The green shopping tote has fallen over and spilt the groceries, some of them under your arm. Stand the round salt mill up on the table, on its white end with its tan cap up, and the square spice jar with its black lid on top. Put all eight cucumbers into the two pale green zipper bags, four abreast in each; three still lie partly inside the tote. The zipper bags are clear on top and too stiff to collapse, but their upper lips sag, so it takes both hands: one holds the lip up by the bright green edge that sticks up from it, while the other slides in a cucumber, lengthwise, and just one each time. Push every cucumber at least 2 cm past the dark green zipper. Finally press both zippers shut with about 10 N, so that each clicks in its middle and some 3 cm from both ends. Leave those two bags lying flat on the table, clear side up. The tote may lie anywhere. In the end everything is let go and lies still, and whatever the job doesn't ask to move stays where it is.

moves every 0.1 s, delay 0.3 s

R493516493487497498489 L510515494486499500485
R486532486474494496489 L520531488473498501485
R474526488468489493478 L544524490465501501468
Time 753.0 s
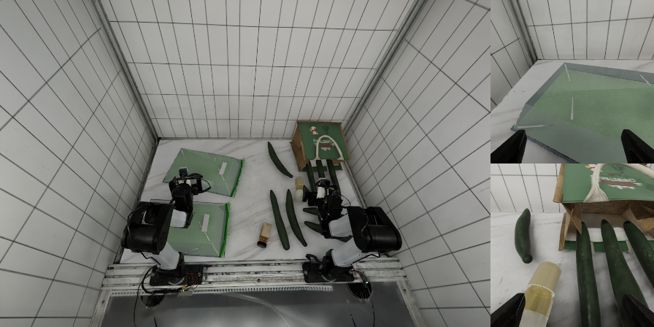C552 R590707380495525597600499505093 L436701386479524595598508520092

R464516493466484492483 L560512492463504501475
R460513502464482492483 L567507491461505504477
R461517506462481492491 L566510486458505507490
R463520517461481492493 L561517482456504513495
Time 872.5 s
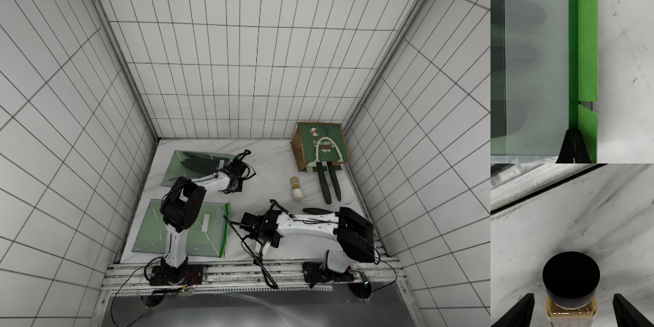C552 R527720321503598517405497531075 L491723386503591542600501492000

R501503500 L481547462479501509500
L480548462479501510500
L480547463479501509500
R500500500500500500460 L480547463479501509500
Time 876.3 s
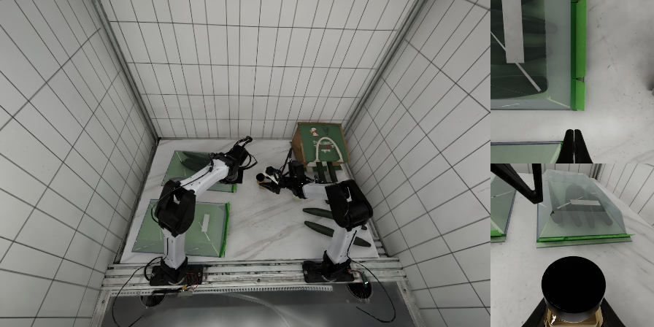C552 R525708390414536537536491593040 L491702382502594533600501492000

R491486521511502512490
R492493510509499507490
R493498507506498504490
R494501506503499503490
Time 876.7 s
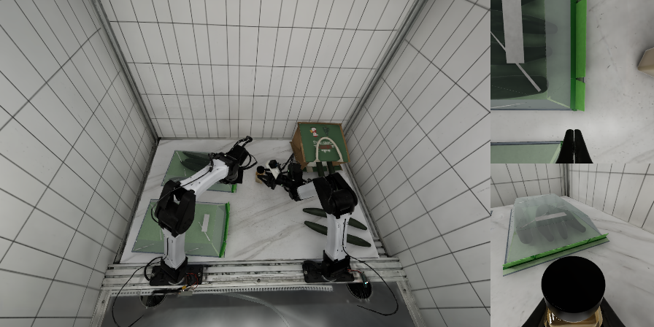C552 R525710400415522547549502587040 L491702382502594533600501492000

R495504504500499502490
R495504504
R496504504
R496504504
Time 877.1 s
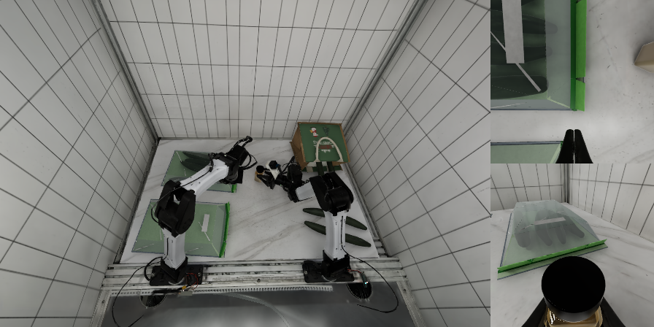C552 R524710401414518548548499588040 L491702382502594533600501492000

R496504503
R496504503
R496504503
R496504503
R498504501
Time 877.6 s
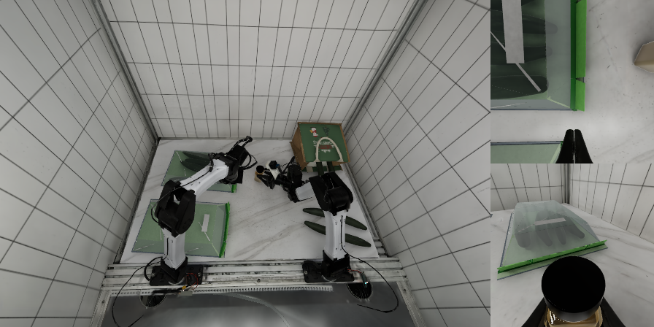C552 R524710401414517547548499588040 L491702382502594533600501492000

R499504500
R499504500
R500504500
R500504500
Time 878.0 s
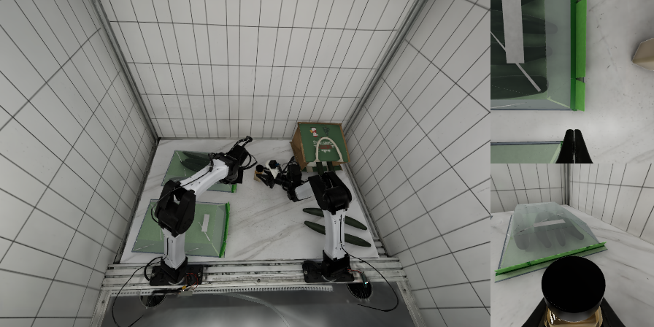C552 R523710402413516547548499588040 L491702382502594533600501492000

R500504499
R500504499
R500504499499500500525 L490501482497496508514
R500504499499500500525 L481501463494491516512
R498501497500498500519 L481499440491490521529
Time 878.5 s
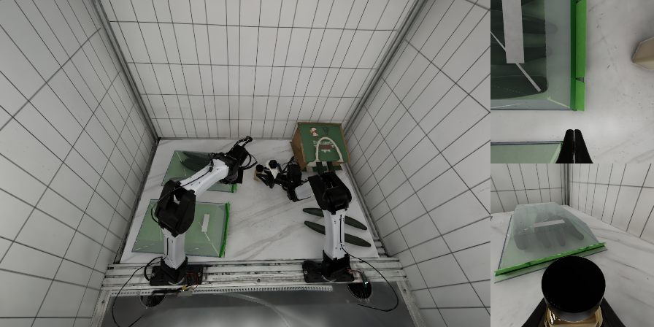C552 R523710402413516547548499588040 L491702382502594533600501492000

R496487496504496502500 L483495423490490524520
R508481489506496501500 L487493415491492520522
R521481481505495499500 L486494412492492517511
R546484474503502490500 L486497413493493513507
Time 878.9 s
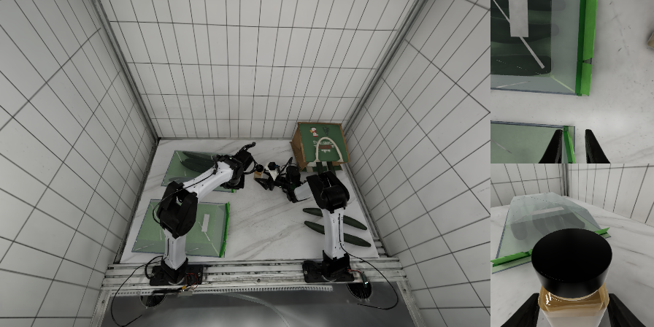C552 R524716401414521546548504588064 L491703373490595528599512497026

R567477477504509482500 L487498415494494510500
R576473477506512474500 L488499433496497508500
R575476477506513468500 L489499450497499506500
R573484470502511464500 L489500473498499505500
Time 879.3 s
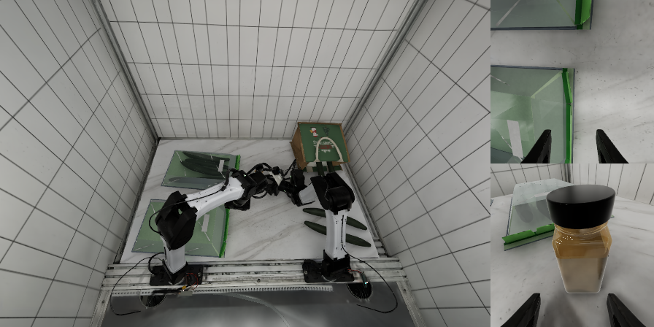C552 R533721394416530546550507586064 L493702346477595521597524497043

R573492463498510462500 L488501487498500504500
R572495454494507463500 L488501492498500504500
R571496447491504464500 L488501493498500504500
R566497439488500465505 L488500493498500504500
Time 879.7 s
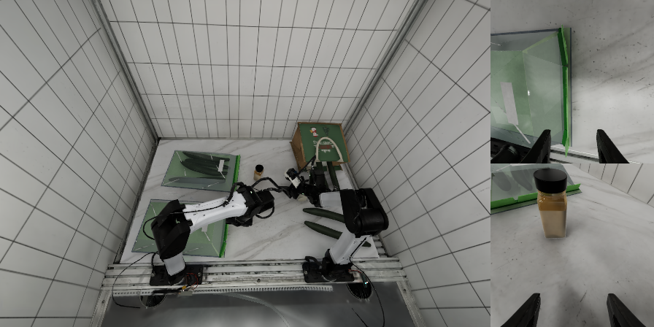C552 R557714387436551558562489578064 L495701333475595520596526495043

R562497434485497467505 L488500493498500504500
R556495431483493469500 L488500493498500504500
R553491431482490472500 L487501493498500504500
R548487431481486475500 L489500494498500503500
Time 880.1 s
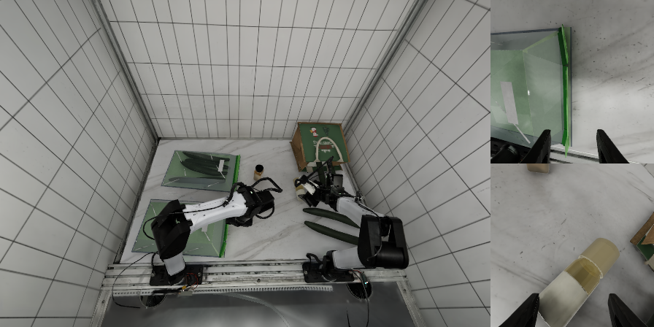C552 R580712373463574556562474574067 L495701333475595520596527496043

R544486430480483478500 L492499496
R538488426478480482500 L496499498
R535490424477479485500 L498500499
R532490425476479488500
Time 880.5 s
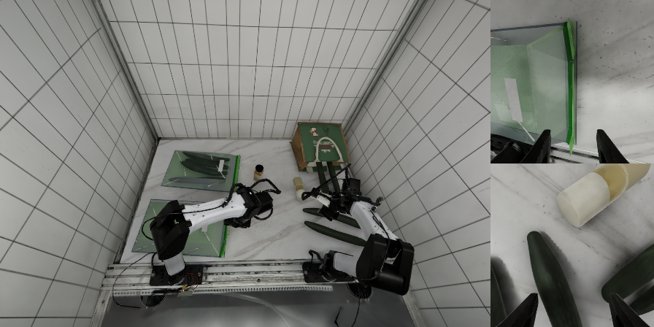C552 R598712353483591537551476582068 L492701331473594519596529495043

R530490427476480490500
R523490450485487493500
R516491470493494496500
R508492488500496497500
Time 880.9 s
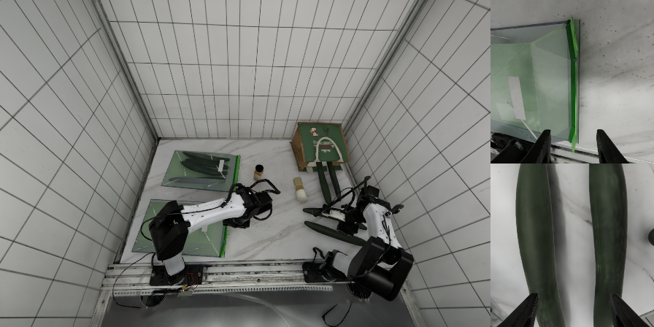C552 R611711331493599511538492592068 L492701331472594518595529495043

R504491497502497498500
R501491500503497498500
R501491501503498498500
R501491501503498498500
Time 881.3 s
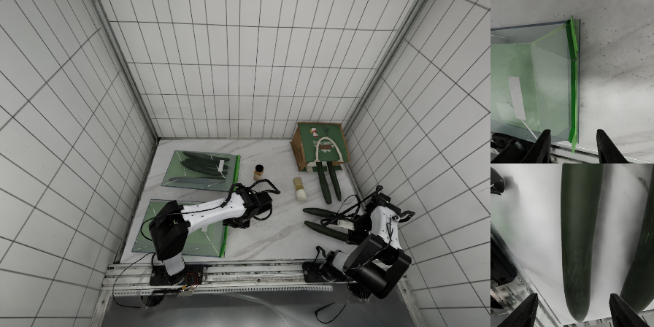C552 R617711321495600499533502594068 L492701331472594518595529495043

R501491501504499498500
R501492502504499498500
R500494501503500499500
R499497501
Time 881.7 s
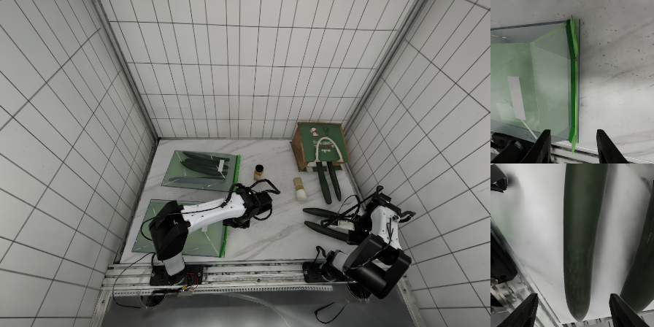C552 R617711321496600499531502595068 L492701331472594518595529495043

R499500501
hold
hold
hold
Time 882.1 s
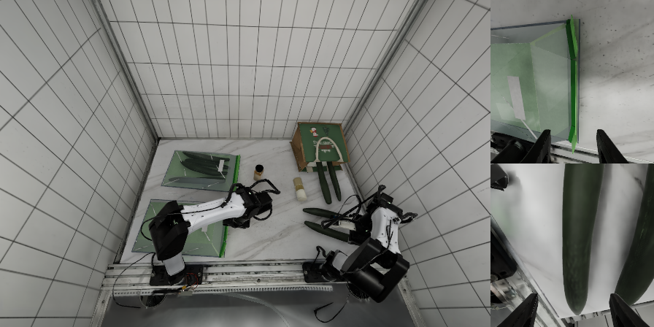C552 R617709321498600502531499595068 L492701331472594518595529495043

R503513510503501498500 L504512500502499497495
R506526518506503496500 L508523500504499494495
R503537515505502497500 L503535498504499494492
R499543509502501499500 L501538496504500494495
R498532504500501500500 L499531499503500496500
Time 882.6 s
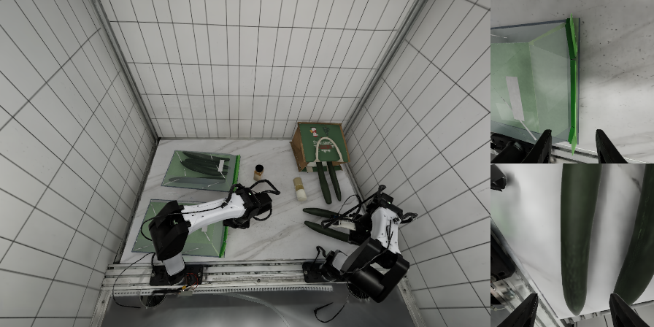C552 R617710322498600503531498595068 L491703331472594518595530495040

R498523502499500500500 L500523503503500497500
R498513501 L502514506503500497500
R497509498499501501500 L500510505502499499500
R496507497 L499505504
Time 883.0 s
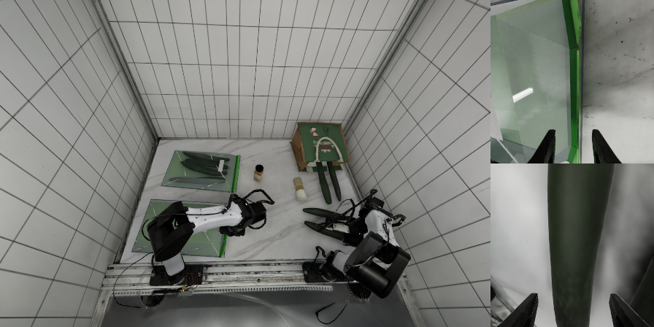C552 R616720323498600503531498595068 L487715328471594518595530494034

R497506498 L499502503501499500500
R497506498 L498502503
R497506498 L499501503
R497506498 L499501503
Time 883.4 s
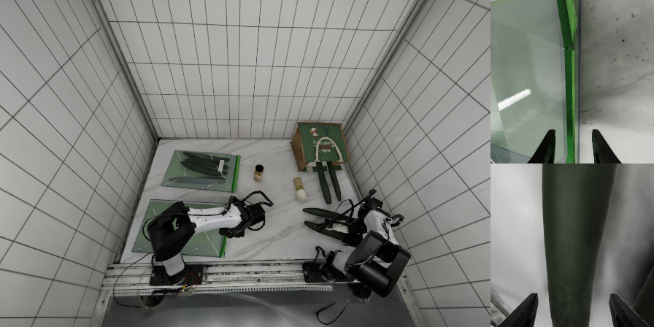C552 R616721323498600503531497595068 L487718328473594519596529495034

R497506498 L499500503
R498504499499500500460 L499500504501499500465
R499502500500500500460 L500500503501499500465
R500500501500500500460 L500500503501500500487
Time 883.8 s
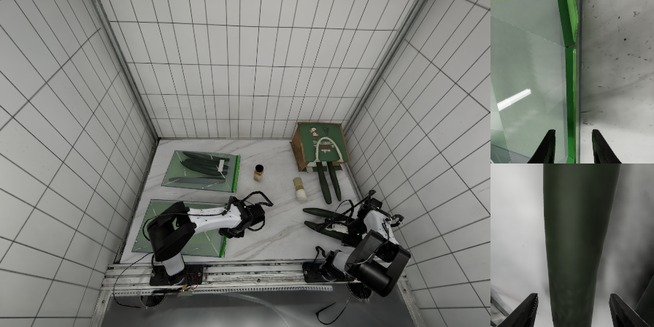C552 R616722323497600503531498595068 L487718327472594518596529495034

R500500500500500500475
R500500500500500500476
R500500500500500500476
R496486495496503502490 L510499500498502490499
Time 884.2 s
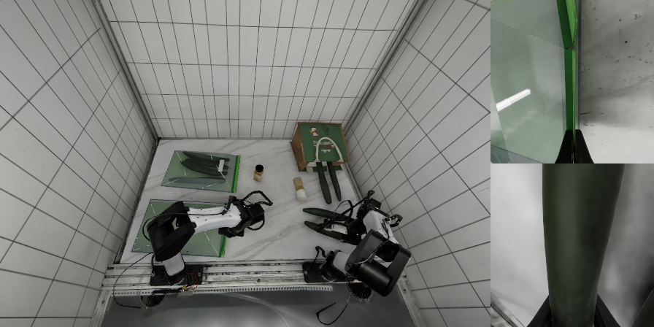C552 R616723323497600502532499595034 L487718328472594518596529495001

R491472490493505505490 L520499498495504479499
R475462492494506504490 L525492497495505466499
R463458497497506501490 L528484496494507457499
R445471498501503499490 L527479494494508454499
R437483496502502499490 L526477494494509454499
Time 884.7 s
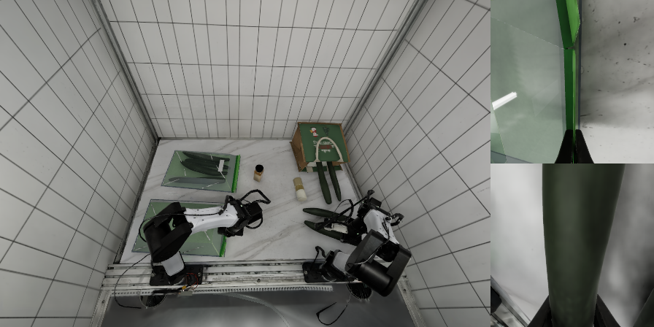C552 R614720322495600499534502594034 L487718328480596518598521495001

R431493496503502500490 L523476493495510455499
R429500495502503501490 L521475492496511455499
R427500496502504502490 L519472491497511454499
R427499500504506502490 L519469491498511453499
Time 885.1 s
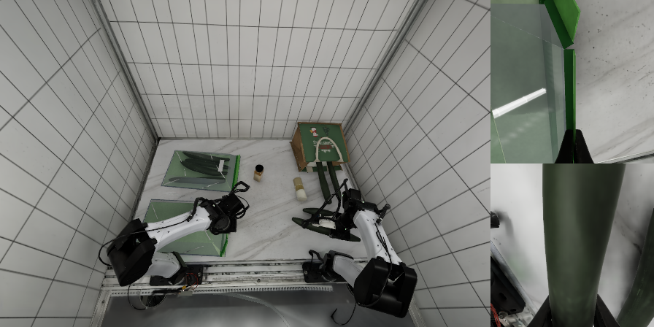C552 R596712324496600502525499597034 L489713328520597516598480495001

R424498503505504503490 L516466492499512452499
R421496508506503504490 L514464492500512452499
R416494512507500507490 L510463494502512451499
R412495514508497509490 L507462494504512451499
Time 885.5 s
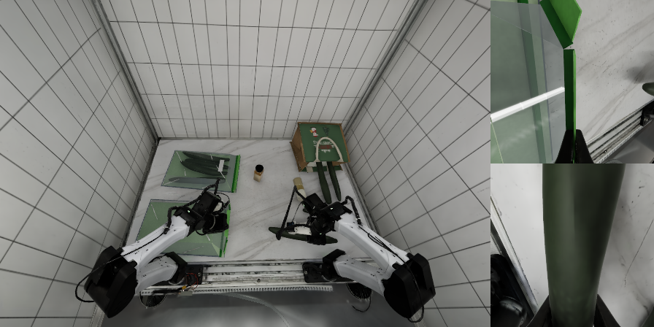C552 R572714318497600498512502599034 L488709328556581514582444496001

R431501513507498508490 L503464496504510453499
R450506511505498507490 L499466496504509455499
R474502509504500505490 L498479497501505467499
R487496508503499503490 L497490498498502478499
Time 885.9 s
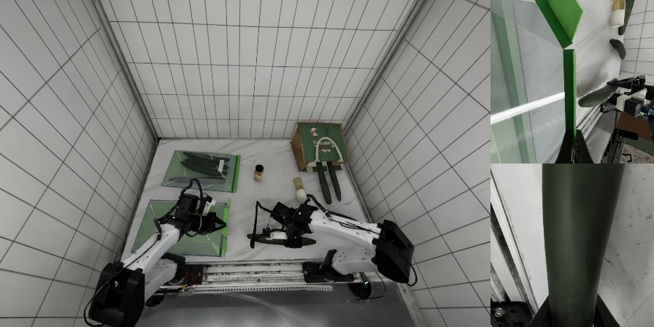C552 R549717316499600498503502600034 L486705328584553514554416498001

R489492507503499504490 L501490497499503486499
R490491508503499504490 L503488498500504490499
R490491508503499504490 L504488496500504492499
R490491508503499504490 L504488496501504493499
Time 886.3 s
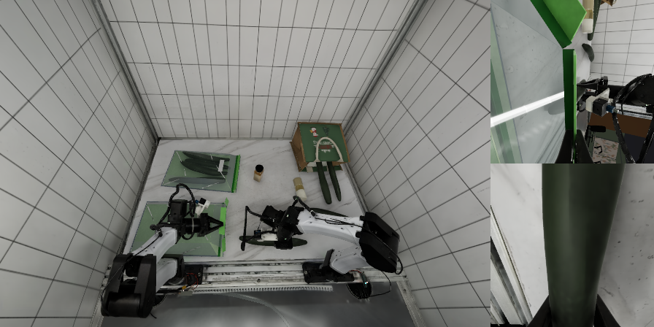C552 R543721316499600498503502600034 L483704329594530516530405501001

R490491508503499504490 L504489495501505493499
R490491508503499504490 L504489495501505493499
R491492507503500503490 L503490495501505494499
R493494505503499503490 L503491496501504495499
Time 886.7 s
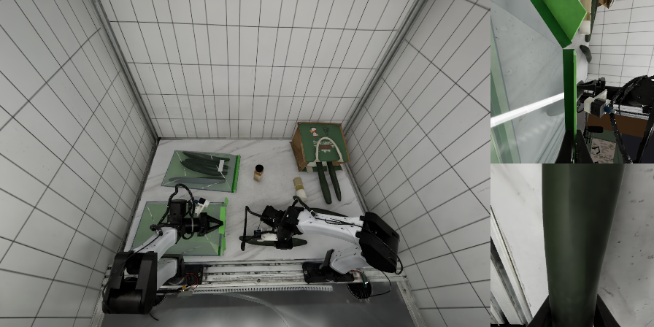C552 R543721316499600498503502600034 L483704330594528517529404502001

R497497503 L502493497501503496499
R499499502 L501494499501502498499
R499499502 L501496500
R499499501 L500498501
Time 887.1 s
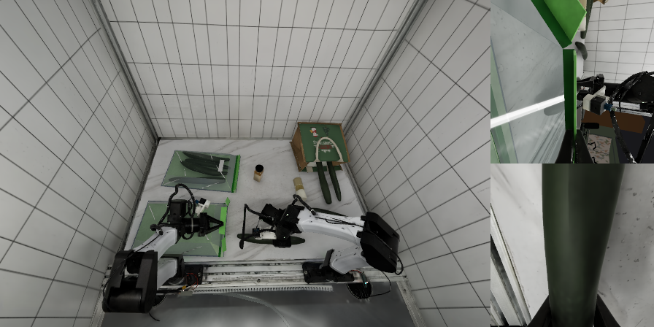C552 R541719317496600499503501600034 L484703328596525514525403502001

L500498502
L500499502
L500499502
L500499502
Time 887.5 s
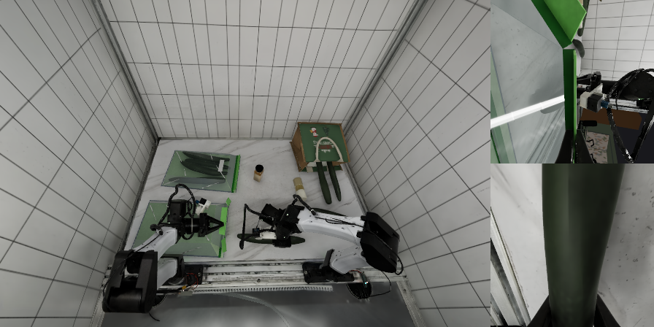C552 R541719317496600500502500600034 L484702328597523512523403501001

hold
hold
hold
R502501499
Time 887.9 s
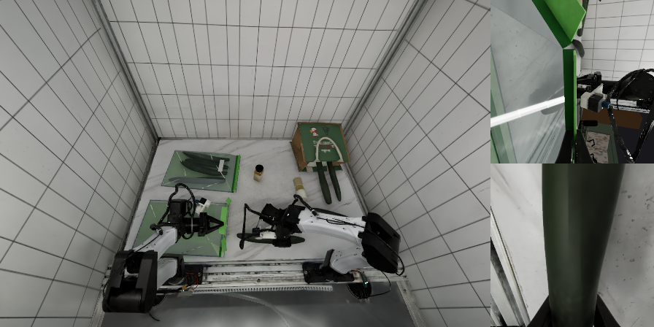C552 R541718318495600501502499600034 L484701328597523512523403501001

R502501499
hold
hold
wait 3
R488501502500502500508
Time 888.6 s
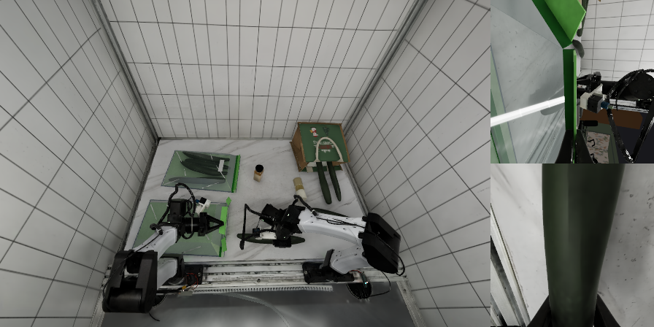C552 R541718317496600501502499600034 L484701328597523512523403500001

R476502503500504501500
R455503504499505504500
R437503506499505507500
R423500506499504517500
R416497503499503524500
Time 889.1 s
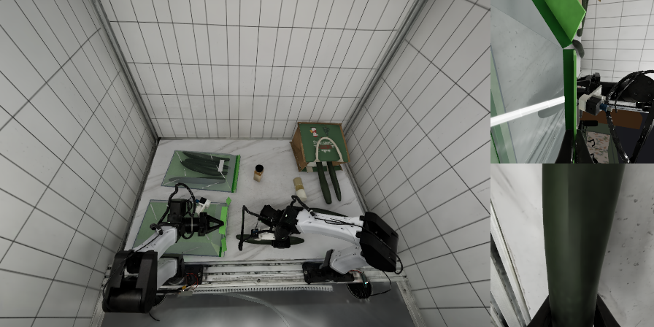C552 R539719317497600500501500600035 L484701328597523512523403500001

R419493500499502533500
R420489498500502538500
R423486497500501543500
R426484495500501545508
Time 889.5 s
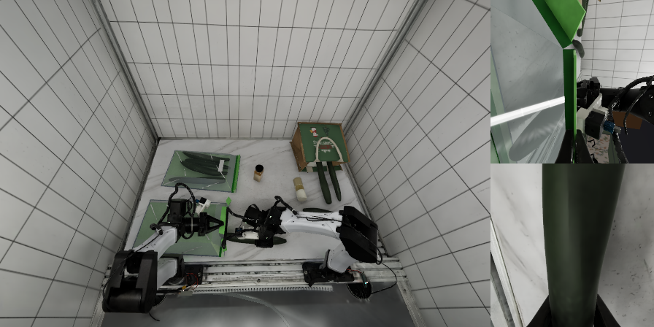C552 R520720318484599501502499600035 L484701328597523513523403500001

R430481494500500545500
R431477493501500545500
R446483494500499534500
R459490496500500525500
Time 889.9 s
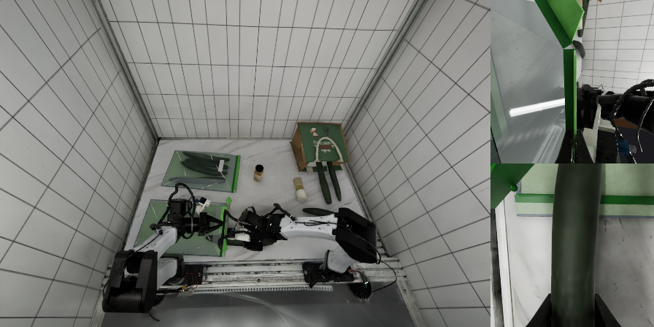C552 R504722316455589502503499600036 L484702329596524513524403499001

R473494500500500515500
R484499500500500508500
R489499500499500505500
R489499500499500505500
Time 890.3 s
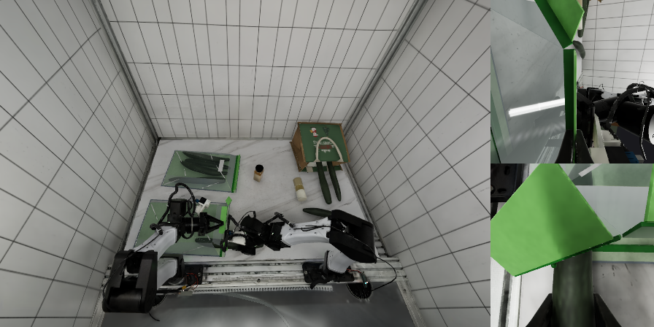C552 R494721313435576502503499600035 L484702329596524513524403499001

R489499500499500505500
R489499500499500505500
R485495497499497508514
R482491494499495510513
R493488491499489515507
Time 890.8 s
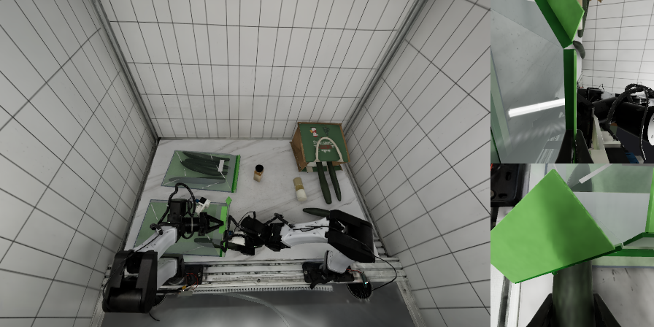C552 R494721313434575503503499600035 L484702329596524513524403500001

R508489489499485517500
R534490488500480521500
R550486487501477525500
R559487489501478526500
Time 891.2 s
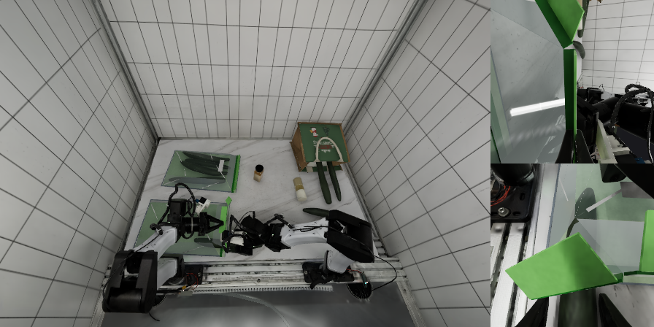C552 R491719312426568499498499600048 L484701329596524513524403499001

R560490491502479526500
R548497499501488517500
R536503505500496509500
R517499502501497505500
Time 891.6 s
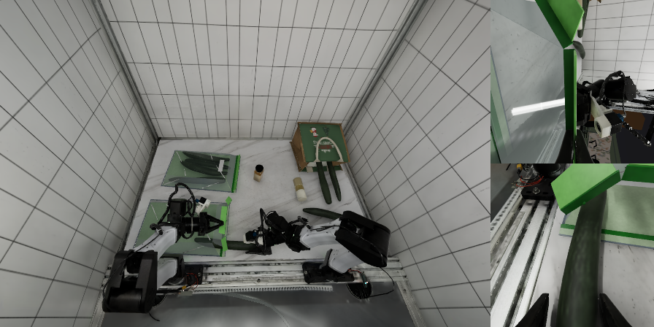C552 R513720311416552485484501599048 L484701329596524513524403499001

R507498498501497504500
R502498496500497503500
R502499496499498502500
R502500497
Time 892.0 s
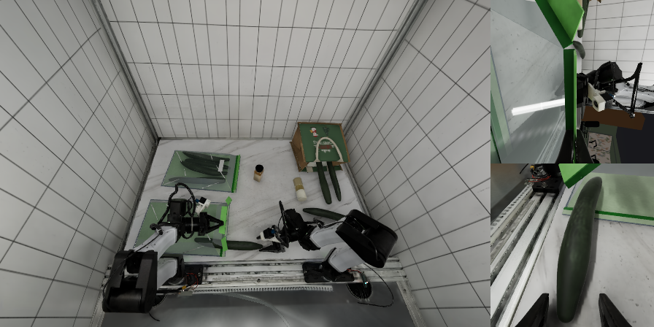C552 R521721314413547484483501598048 L484701329596524513524403499001

R502501497
R502501498
R501501499
hold
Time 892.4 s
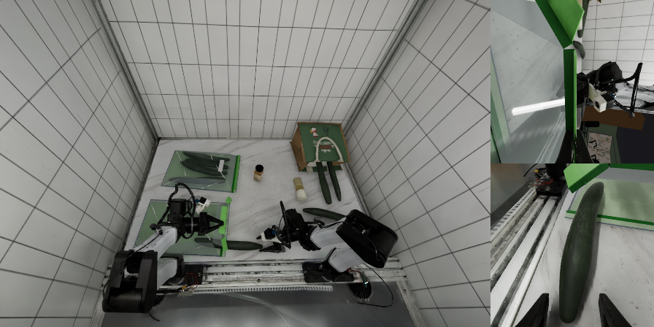C552 R521721313412545483481500598048 L484701329596523513524403499001

R501502499
R501502499
R501502500
hold
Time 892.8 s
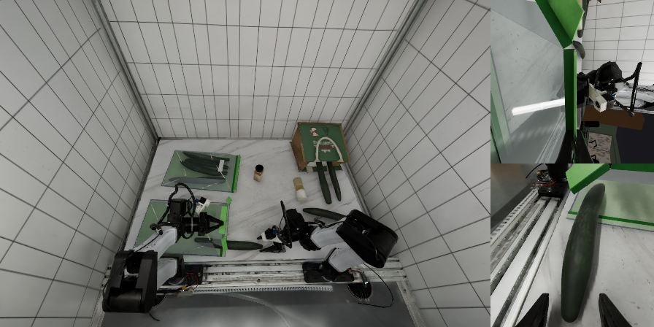C552 R522720313412544482480500598048 L484701329596523513524403499001

hold
hold
hold
hold
R500506500501499496495
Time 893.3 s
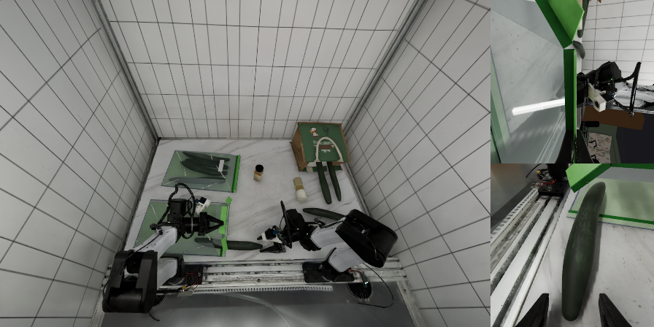C552 R522721313412544482481501598048 L484701329596523513524403499001

R501512499502498493495
R500509500501498494500
R497504502501499497500
R497500502
R497500502
R497500502
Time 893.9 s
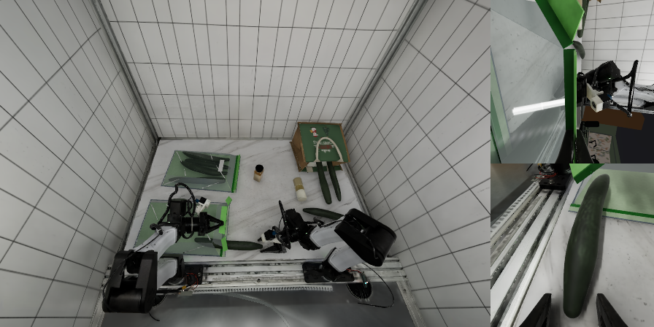C552 R522723312414547481479501598043 L484701329596523513524403500001

R497500502
R497499502501501499470
R497499502501500499470
R497499502501501499484
R498500502500501499493
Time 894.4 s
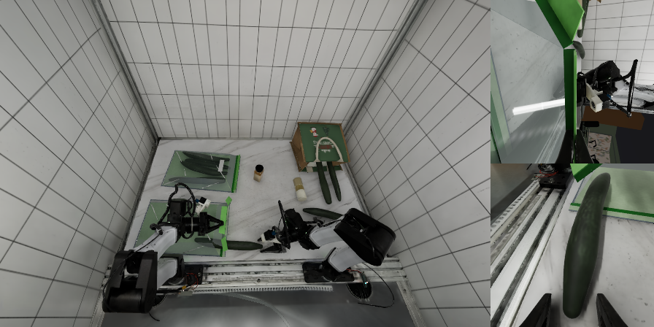C552 R522723312414548481478501598036 L484701329596523513524403500001

R499500501500501500493
R500500501500501500493
hold
R483491510501505505506
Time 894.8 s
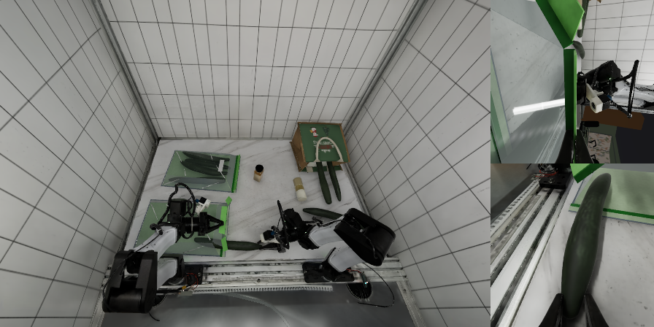C552 R522723312414548481478500598021 L484701329596523513524403500001

R467483519502508510500
R448479520501508515500
R436474521500507519500
R430473517500505520500
R429472515500504521500
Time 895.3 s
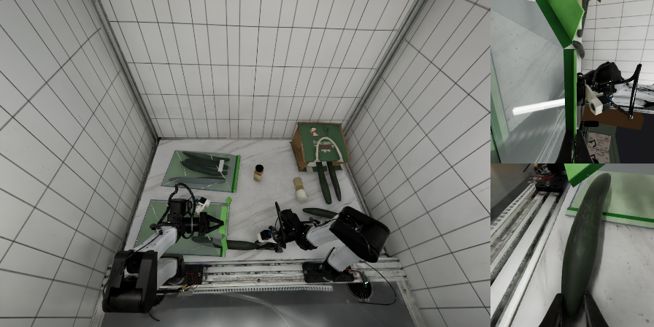C552 R517723313413547482480501598021 L484701329596523513523403500001

R430472513500503520500
R432475511499502519500 L499502501
R435483509498502516500 L499502502
R435486508499501515500 L500502501
